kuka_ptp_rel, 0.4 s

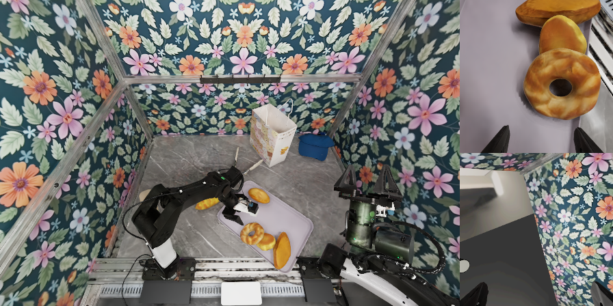R joints 50 18 26 45 50 68, 169 -306 456, 83 -21 52, 56 27 -79, 94. L joints -41 99 64 -45 39 73, 179 7 98, -32 -55 -77, -87 49 2, 60. Camera -115 62 881, 63 0 -77, -1 -100 -1

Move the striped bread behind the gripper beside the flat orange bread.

R: GRIP(94.2)
L: PTP_REL {A1 -3.03, A2 -5.60, A3 -5.69, A4 1.96, A5 -2.10, A6 -3.74}
L: GRIP(59.4)
